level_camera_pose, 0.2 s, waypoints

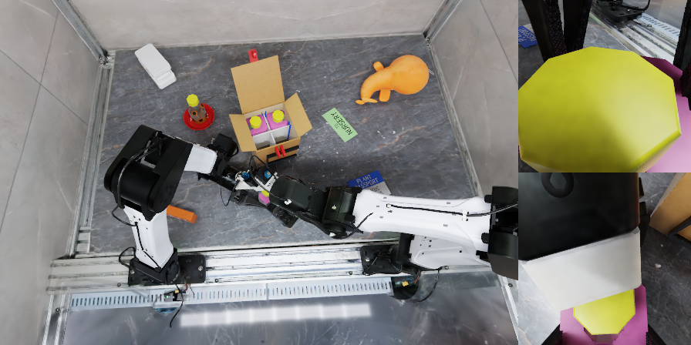R 35 719 184, -42 83 35, 63 -1 78, 53. L 9 779 205, 86 34 -37, -39 -1 -92, 50. Camera 804, -1 94 34, 100 2 0
R509680296458583535563499578053 L502695301586534463461499408050

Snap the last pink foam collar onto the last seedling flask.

R505680299456582536563499577012 L503695300586535462459500409008
